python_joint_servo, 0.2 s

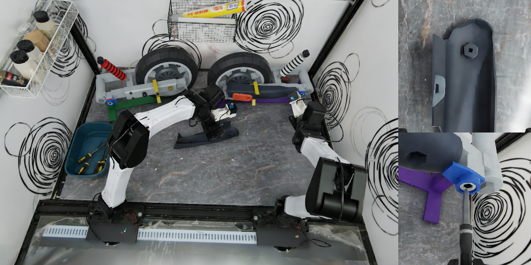R joints -13 80 37 17 8 -43, 396 -422 156, 83 -34 -43, 4 -75 67, 10. L joints -43 123 102 -48 11 25, 342 -64 93, 13 -37 -92, -95 -32 0, 87. Camera -130 -11 886, 49 2 -87, 3 -100 0
right.servo_j([-0.223, 1.403, 0.653, 0.299, 0.147, -0.750])
right.gripper.move(0.010)
left.servo_j([-0.756, 2.144, 1.776, -0.834, 0.186, 0.440])
left.gripper.move(0.087)

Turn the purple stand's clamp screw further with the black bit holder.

right.servo_j([-0.140, 1.238, 0.551, 0.246, 0.208, -0.749])
right.gripper.move(0.000)
left.gripper.move(0.088)
